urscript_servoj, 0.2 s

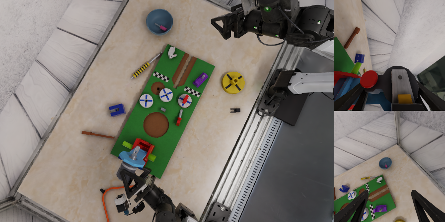R joints 0 62 62 -37 12 26, 328 -342 271, 78 -21 -60, -42 -88 -24, 88. L joints -8 92 17 78 10 -100, 381 218 179, 95 -32 5, 0 18 98, 76. Camera 318 72 845, 6 -12 -99, -89 -46 0
servoj([-0.0043, 1.0811, 1.0752, -0.6544, 0.2060, 0.4504]) # right
rq_move(12) # right
servoj([-0.1474, 1.6065, 0.3001, 1.3563, 0.1785, -1.7514]) # left
rq_move(46) # left

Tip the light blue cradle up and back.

rq_move(13) # right
servoj([-0.1295, 1.6248, 0.2768, 1.4229, 0.2275, -1.7574]) # left
rq_move(55) # left
